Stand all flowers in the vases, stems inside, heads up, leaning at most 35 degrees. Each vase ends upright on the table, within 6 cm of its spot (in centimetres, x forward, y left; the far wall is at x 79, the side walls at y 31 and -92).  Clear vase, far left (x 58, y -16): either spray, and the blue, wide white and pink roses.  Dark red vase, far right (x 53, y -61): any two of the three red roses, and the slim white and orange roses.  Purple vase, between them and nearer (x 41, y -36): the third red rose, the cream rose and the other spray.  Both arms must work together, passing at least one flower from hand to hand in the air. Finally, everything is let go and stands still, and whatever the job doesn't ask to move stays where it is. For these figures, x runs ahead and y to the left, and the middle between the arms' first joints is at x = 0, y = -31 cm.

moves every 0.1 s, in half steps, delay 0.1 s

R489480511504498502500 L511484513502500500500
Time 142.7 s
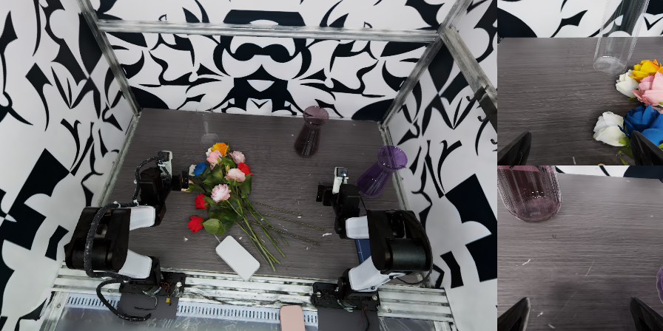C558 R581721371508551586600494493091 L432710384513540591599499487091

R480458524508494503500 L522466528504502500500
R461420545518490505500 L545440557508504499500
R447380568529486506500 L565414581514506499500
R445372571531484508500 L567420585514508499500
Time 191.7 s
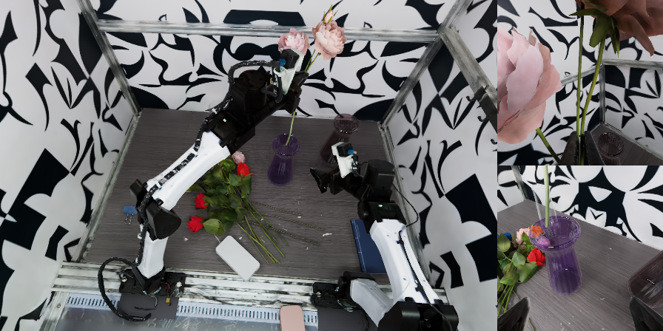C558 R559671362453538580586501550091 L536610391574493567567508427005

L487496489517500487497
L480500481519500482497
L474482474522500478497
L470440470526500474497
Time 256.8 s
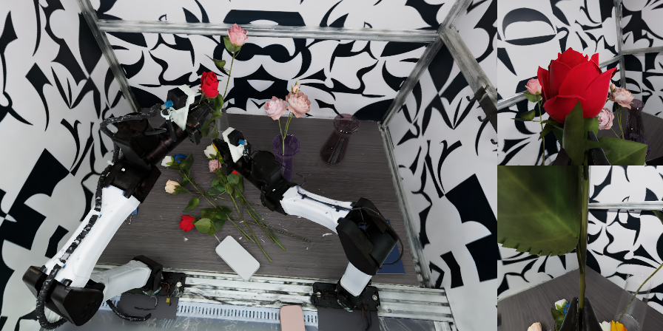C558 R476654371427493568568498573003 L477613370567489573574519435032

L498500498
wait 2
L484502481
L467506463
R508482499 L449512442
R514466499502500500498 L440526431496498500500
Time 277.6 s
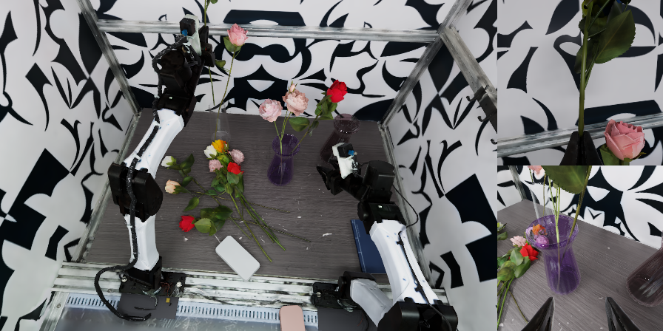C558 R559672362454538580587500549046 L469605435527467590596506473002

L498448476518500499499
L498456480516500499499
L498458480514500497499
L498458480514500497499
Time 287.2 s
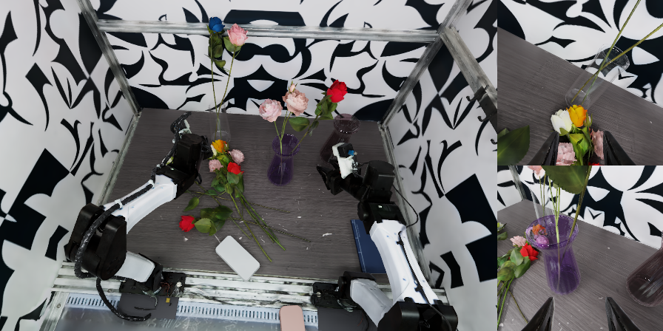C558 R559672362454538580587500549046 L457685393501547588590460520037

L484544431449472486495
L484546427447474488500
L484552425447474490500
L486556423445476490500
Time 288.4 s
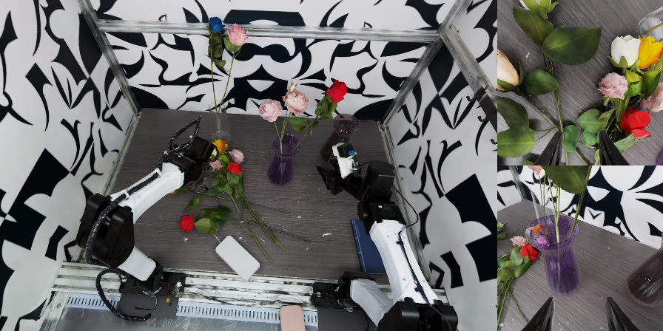C558 R559672362454538580587500549046 L455708373493589545573473563033

L485518487484494505500
L487514491487496507500
L487514491487496507500
L485516493487496507500
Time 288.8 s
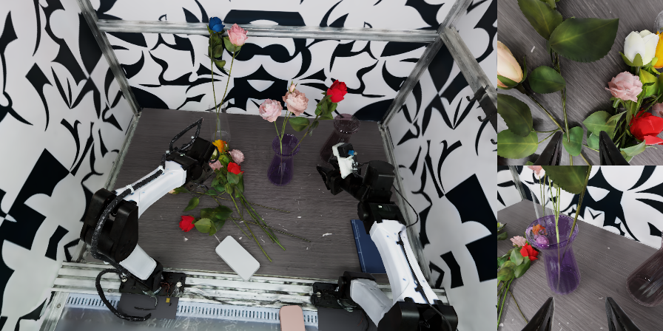C558 R559672362454538580587500549046 L455711373492591542572476565033

L485514491487496507500
L485508491489498507500
L489502491491498507500
L489498491491500507500
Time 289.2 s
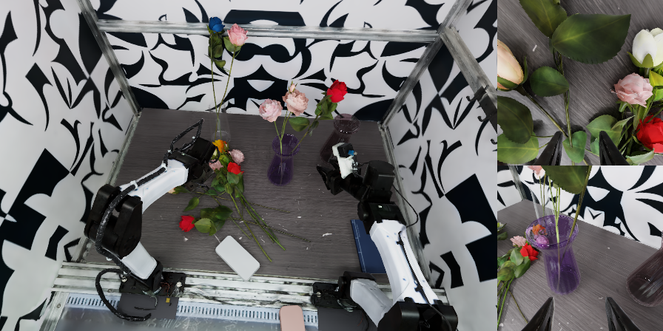C558 R559672362454538580587500549046 L454713373491592539571478567033

L489498491491500507500
L489498489491500507500
L489498489491500507500
L489498487493500507500
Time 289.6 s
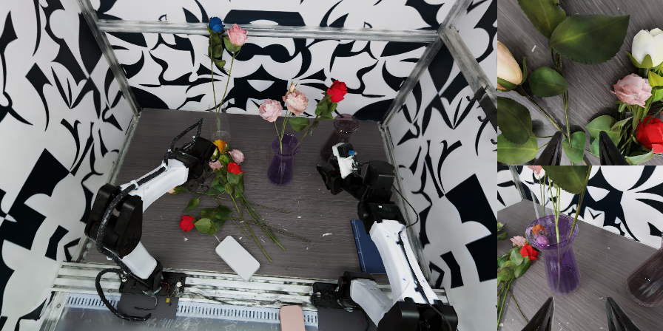C558 R559672362454538580587500549046 L454713373491592539571479567033

L489498489493500507500
L489498489493500507500
L489498489493500507500
L489498489493500507500
L489498489493500507500
L489498491493500507500
L491500493494500506500
L492502495496500504500
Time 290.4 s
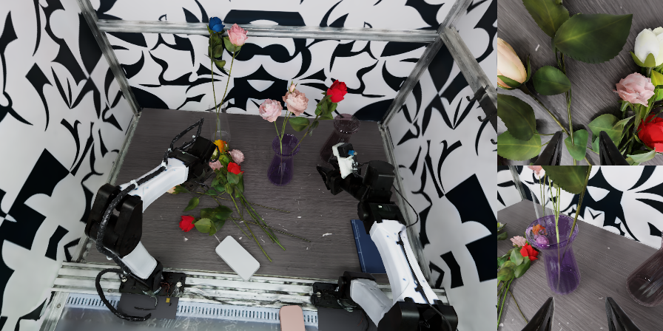C558 R559672362454538580587500549046 L454712372490592537572481567033

L494502494
L494502496
L494502496
L494502496
L494500496
L494502496
L494502496
L496500496
L496500496
L494502496
L490516501494498504492
L486530503491496507492
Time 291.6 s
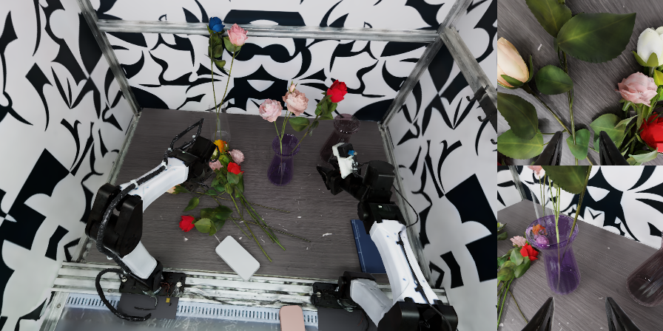C558 R559672362454538580587500549046 L453713372490593536571482567029

L481550508485494507492
L481556510483494507500
L483550509485494507500
L489540507488496505500
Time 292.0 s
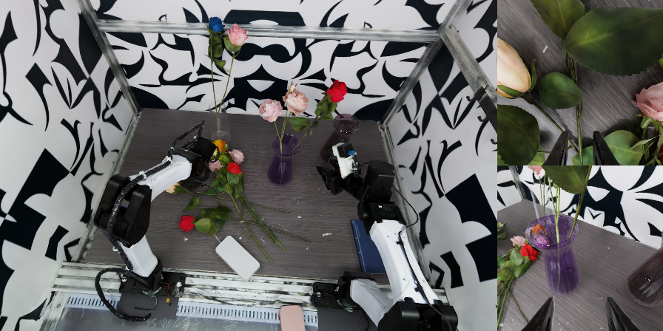C558 R559672362454538580587500549046 L450721373484595527569491571022

L492530505490498505500
L494526504492498503500
L494522504492498503500
L494520502494498502500
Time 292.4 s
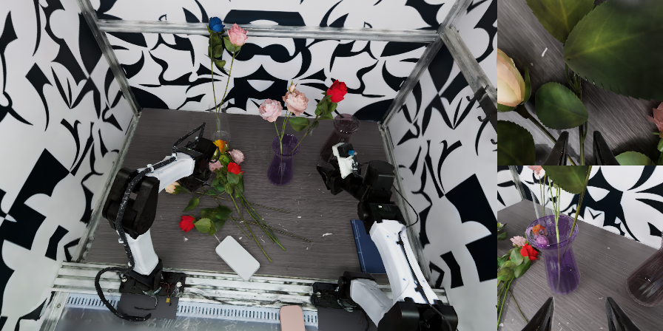C558 R559672362454538580587500549046 L449726374482596523568495573022

L496518500494500502500
L496518500494500502500
L496518500494500502500
L498512500
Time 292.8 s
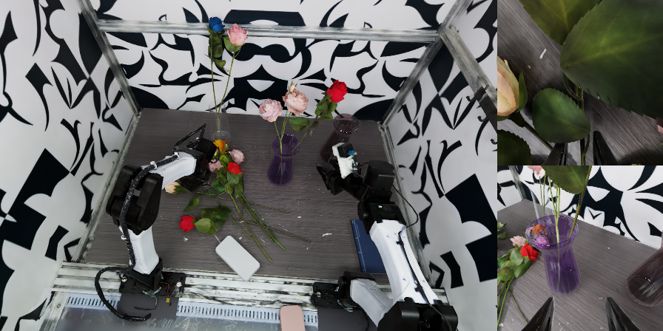C558 R559672362454538580587500549046 L449729375481596521568498573022

L502508498
L502502498
L502502498
L502504496
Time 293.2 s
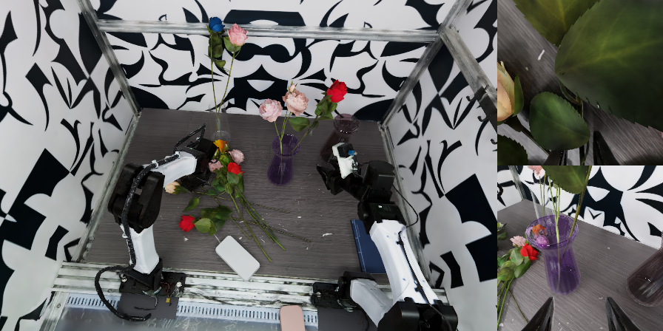C558 R559672362454538580587500549046 L449729375481596520568498573022

L502504496
L502504496
L502504496
L502504496
L502504496
L502504496
L500502496
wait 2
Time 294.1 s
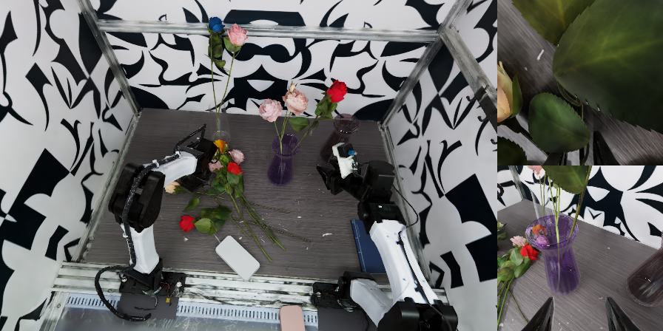C558 R559672362454538580587500549046 L449729375481596520568499573022

hold
L500500496498500500479
L500500498498500500479
L500500498498500500493
hold
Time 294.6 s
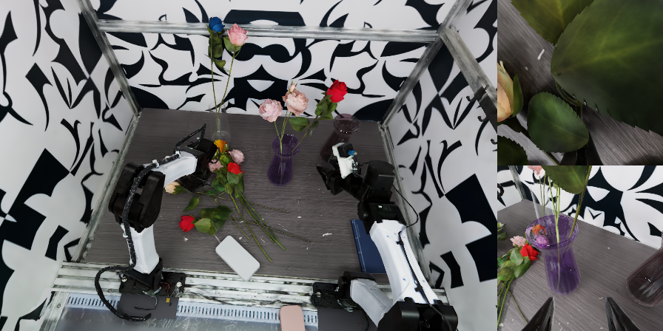C558 R559672362454538580587500549046 L449729375481596519568499573002

hold
hold
R484508495496494494500 L500484498502500502500
R467514489493488489500 L500470498504500504500
R442526483488482481500 L500442498509500507500
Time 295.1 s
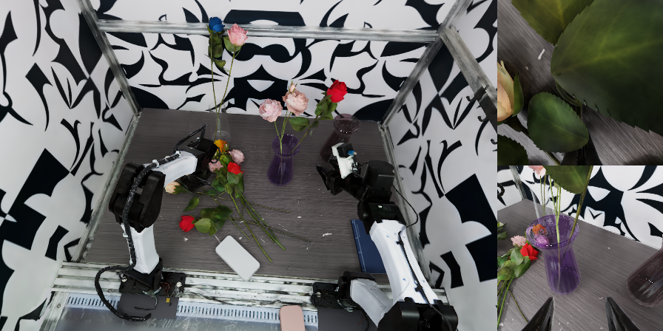C558 R557673361453539579586499552046 L448729375480596519568500573002

R428532478486480475500 L502418498513500511500
R442532481486484477500 L500414500515500511500
R448536480486486473495 L498402500519498511500
R448538480484486471495 L492398497517498513500
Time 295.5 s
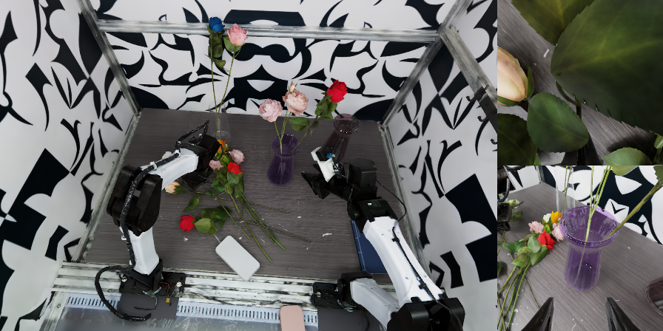C558 R546676358448548570578494562044 L450720375478595522569499572002

R446536478486486473500 L491404493515498515500
R442536479484484471500 L492398497519498515500
R444540476484484469500 L492394499521500514500
R446536480486486471500 L488402499519500515500
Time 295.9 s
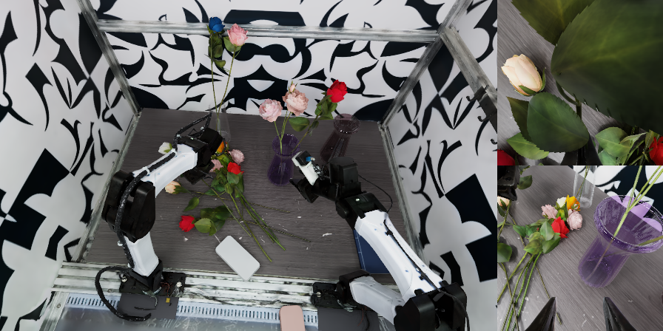C558 R534681355447560560569489572041 L451708375474592528570498572002

R446538476486484471500 L491396509525504514500
R444540476486484469500 L491394515531508514500
R450534478486486471500 L491404515531508512500
R448536476486484469493 L494398525535512511500
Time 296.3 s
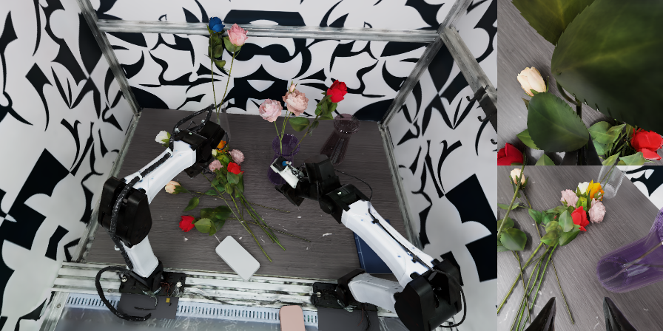C558 R523686352449570550558485580041 L452696377471588538572494569002

R448538474486484469494 L497394532539516513500
R450536476486484471500 L499400534539518513500
R448540474486484469500 L503392540543520511500
R448540472485482467500 L504384546547520510500
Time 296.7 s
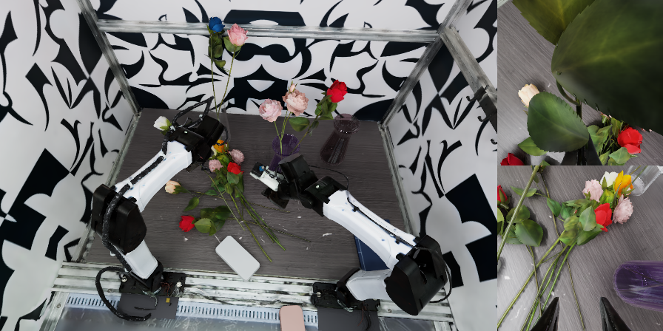C558 R512690349453579540547483587035 L452686380471581550578489562002

R452538472486484469500 L506386546545518508500
R449540470486482469495 L508380548549520508500
R451542470483482467495 L508376548551520508500
R453538470485482467500 L507382544549518506500
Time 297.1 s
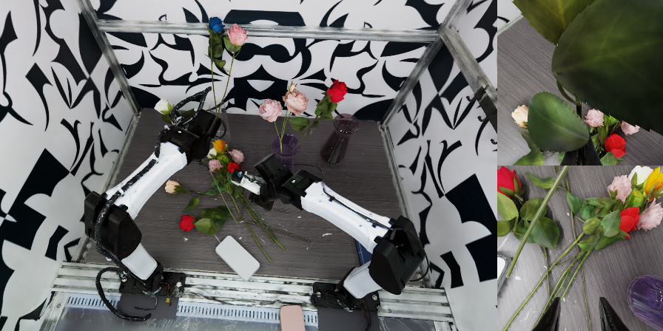C558 R501694346460586531535483592031 L453675386474572565584484552002

R455544467483482467500 L507374544549518506500
R459548465483482465500 L510370545551520506500
R467546466483482467500 L507374544549518506500
R478554470483486467500 L505364544552518504500
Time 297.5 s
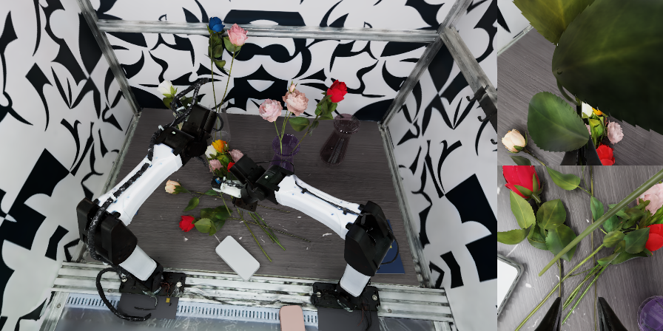C558 R489699343467592522523485596031 L455665391480561577590481539002

R490562471481488465500 L505356544556518504500
R498560474484490469500 L503360542554516502500
R506560477486492471500 L503354542556518502500
R516556477486496475500 L505352542556520500500
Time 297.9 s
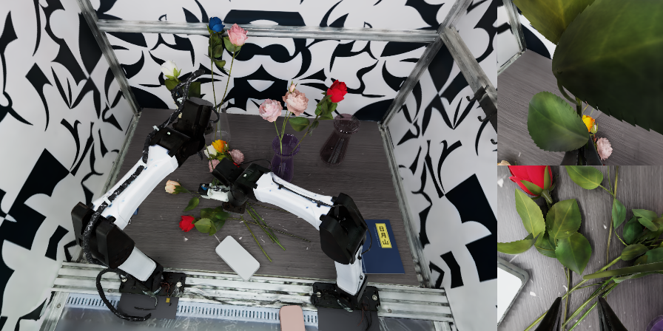C558 R484707341476596515516489598031 L456654397485547587594480528002

R517546483488498479500 L507356536554520498500
R517532485491498483500 L509346533556522498500
R517522485493498487500 L511336533558522497500
R517514485495498488500 L508356521552518496500
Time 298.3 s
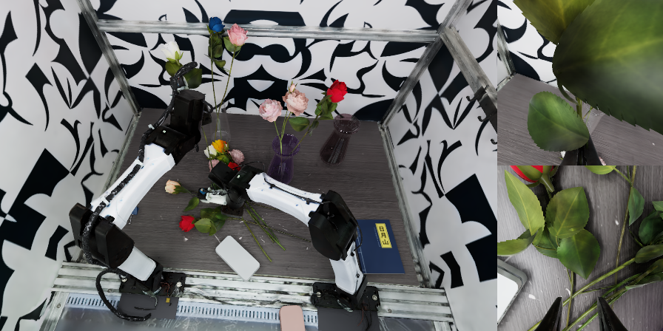C558 R485711341480597512515491598031 L458643403492534594597479515002

R517512485495498488500 L505368518548516496500
R517512485495498488500 L508370519548518498500
R517512485495498488500 L508356525552520500500
R517512485495498488500 L508352527554520498500
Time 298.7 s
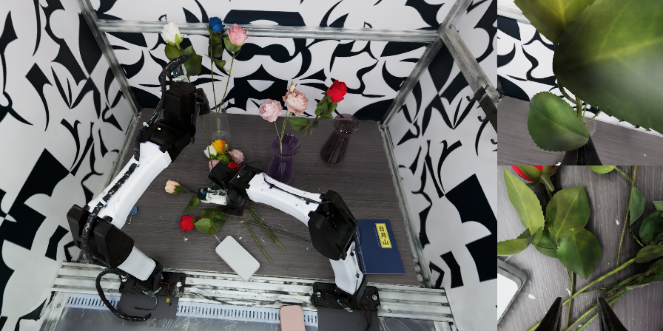C558 R485711341480597512515491598031 L458633406500522598598479505002

R517512483495498488500 L512352529556522500500
R515510485495500490500 L516356529556524502500
R511508489495500492500 L516366525552524502500
R507508493498500494500 L516356523556524502500
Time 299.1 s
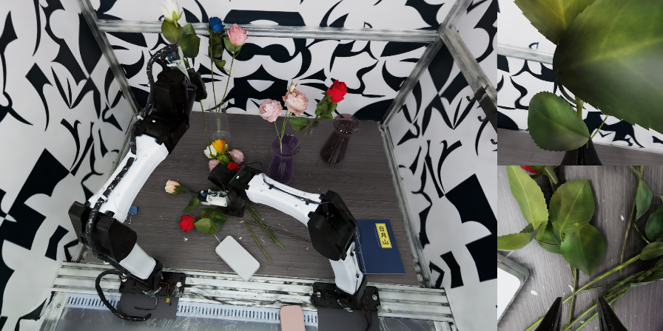C558 R486712340483598511514492599031 L459620413508507599598481493002

R508506495 L516350519558526501500
R506506496 L513354513556524502500
R506506496 L515356517556524502500
R506506496 L517364517554522504500
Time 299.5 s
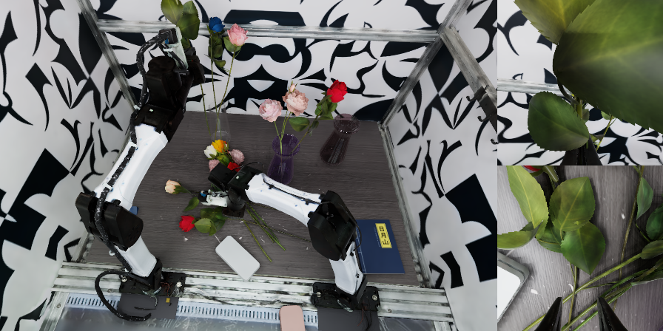C558 R486712340483598511514492599031 L461609419518492598597484481002

R506506496 L515376513550520502500
R506506496 L513404513542516503500
R506506496 L513422511536512501500
R504504496 L511430509534510499500
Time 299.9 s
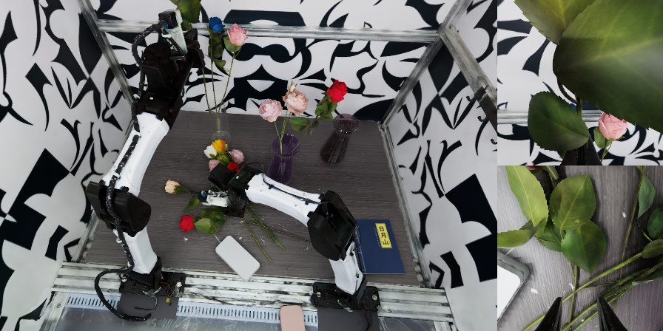C558 R486712340484598510514492599031 L464601426525481595595488472002

R502502498 L508434505530508500500
L502436498528506498500
L497436492528504498500
L497442488526502498500
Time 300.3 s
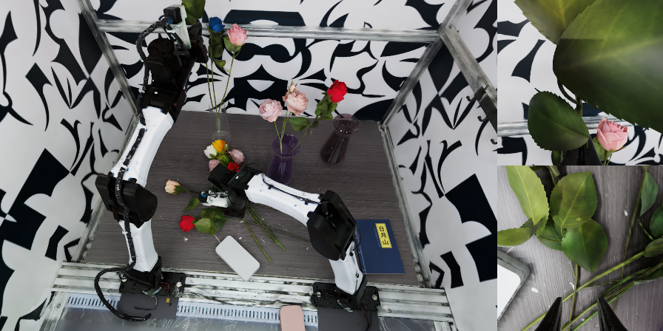C558 R487712339485598510514492599031 L466601430528479594595490469002

L497446490526502498500
L497450492526502498500
L498450494526502498500
L495446490526500496500
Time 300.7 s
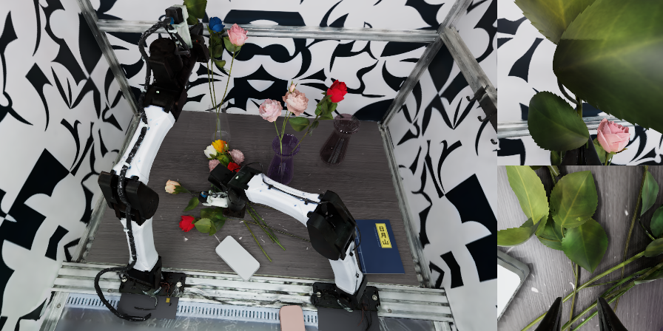C558 R487712339485598510514492599031 L466603432529479593594490469002

L493440485526500496500
L492434479526500496500
L490430477526500496500
L490432477526500496500
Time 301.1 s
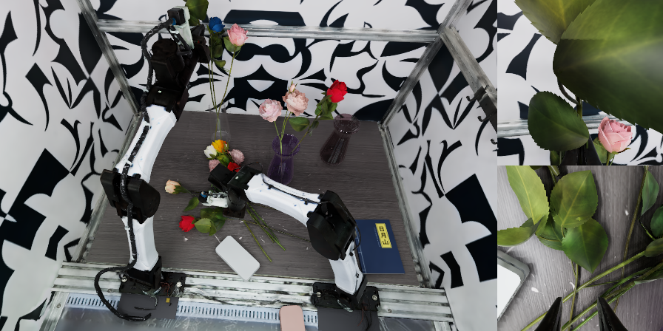C558 R487712339485598510514492599031 L467603433529479593594490469002

L490438479524500496500
L492444481524500498500
L492444481524500496500
L492444481524500496500
L492444481524500496500
L492444481524500496500
L492444481524500496500
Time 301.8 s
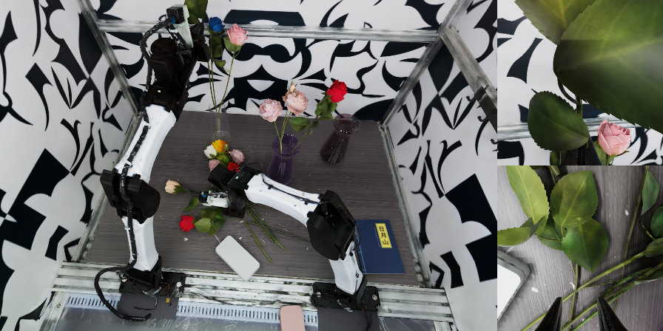C558 R487712339485598510514492599031 L467602433529477593594490468002

L492448481522500498500
L493456483518500499500
L495464484514500499500
L495470486512500499500
